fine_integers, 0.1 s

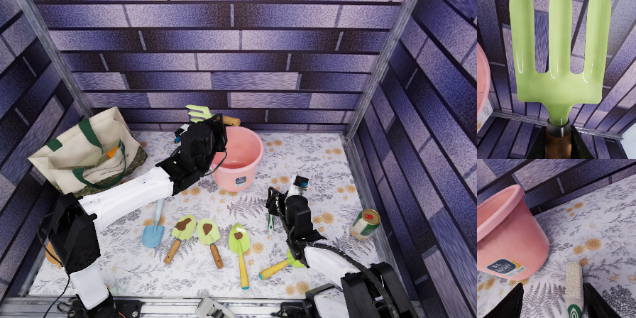R 338 -215 128, 93 16 -34, 0 -91 -42, 61. L 457 -22 343, 97 -23 -6, 11 19 98, 23. Camera -142 -85 881, 64 1 -77, 1 -100 0
33776,-21470,12805,-22885,3437,-15380,6071,45670,-2177,34256,12220,11920,8575,2276

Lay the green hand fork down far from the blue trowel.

32610,-19843,14314,-21653,5080,-14732,5970,43368,992,36850,10871,12497,10066,0
